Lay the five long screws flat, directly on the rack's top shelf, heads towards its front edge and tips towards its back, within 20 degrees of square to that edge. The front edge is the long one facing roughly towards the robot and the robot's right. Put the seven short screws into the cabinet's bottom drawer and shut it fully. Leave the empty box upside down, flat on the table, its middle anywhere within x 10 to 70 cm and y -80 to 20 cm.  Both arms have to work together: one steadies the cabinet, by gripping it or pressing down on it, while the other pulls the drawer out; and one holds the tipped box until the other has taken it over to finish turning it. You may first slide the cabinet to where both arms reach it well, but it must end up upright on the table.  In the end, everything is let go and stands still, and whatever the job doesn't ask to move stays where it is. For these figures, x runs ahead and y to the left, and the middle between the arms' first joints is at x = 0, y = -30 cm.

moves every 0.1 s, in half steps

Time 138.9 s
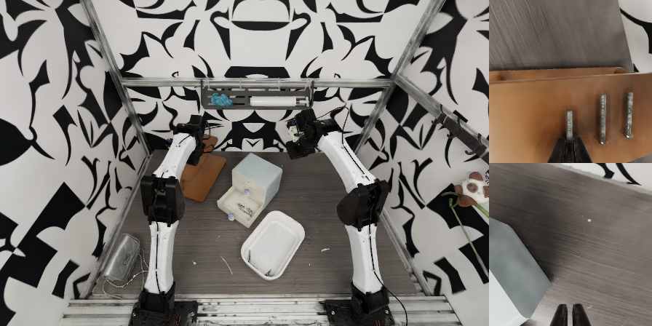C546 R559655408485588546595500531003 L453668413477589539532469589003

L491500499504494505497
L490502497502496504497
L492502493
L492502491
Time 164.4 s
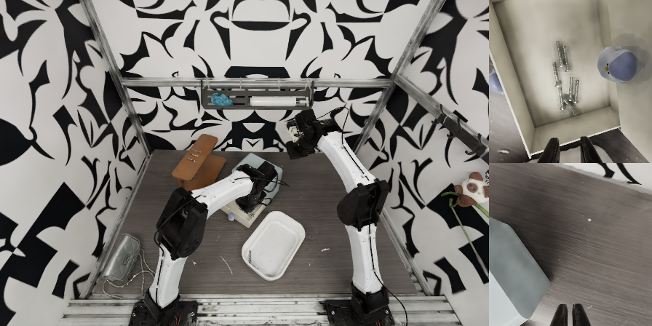C546 R559656408485588545595500531003 L516683364497596526574485565014

L523480372480562542500
L509490348476576553500
L491492340474582561500
L473494355476582562500
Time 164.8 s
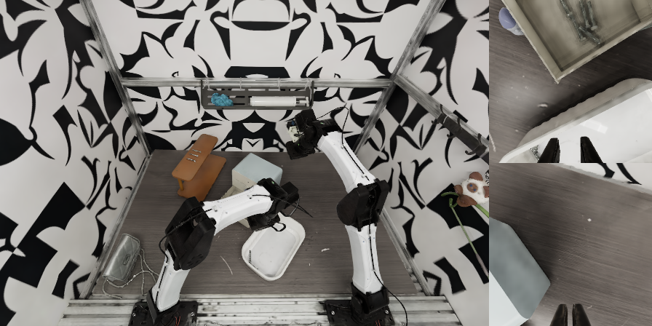C546 R559656408485588545595500531003 L522683340483597519594509533014

L459500368477578563500
L453512401481562554500
L452520426486550545500
L462514462492530530500
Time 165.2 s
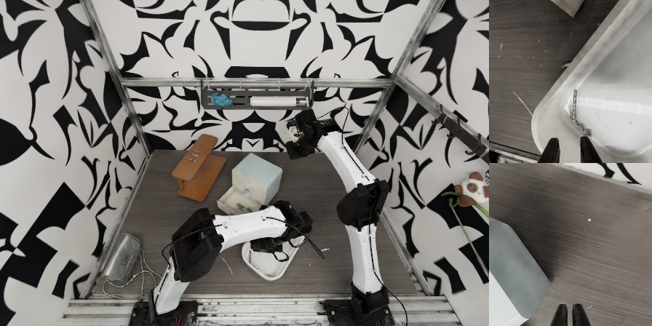C546 R559656408485588545595500531003 L519685324468593519595533501014

L471506483495518520500
L479498497497508512500
L480498498498506511500
L480498498499504509500
